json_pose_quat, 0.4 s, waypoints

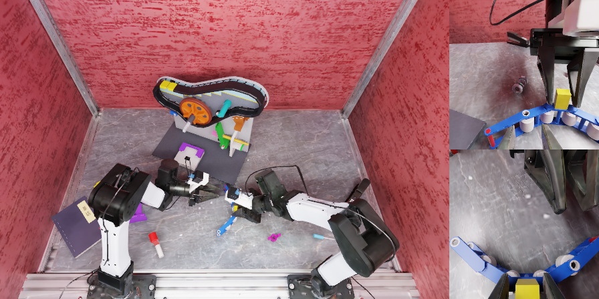R 240 -48 58, 12 70 -70, 99 -17 1, 32. L 294 24 77, -5 -99 -16, -100 5 2, 26. Camera -132 21 962, 57 -3 -82, -1 -100 3
{"right": {"position": [0.240, -0.048, 0.058], "rotation": [0.245, -0.704, -0.597, -0.296], "gripper": 0.032}, "left": {"position": [0.294, 0.024, 0.077], "rotation": [0.473, 0.529, -0.548, 0.443], "gripper": 0.026}}

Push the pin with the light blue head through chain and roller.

{"right": {"position": [0.241, -0.069, 0.092], "rotation": [0.230, -0.717, -0.593, -0.287], "gripper": 0.052}, "left": {"gripper": 0.025}}
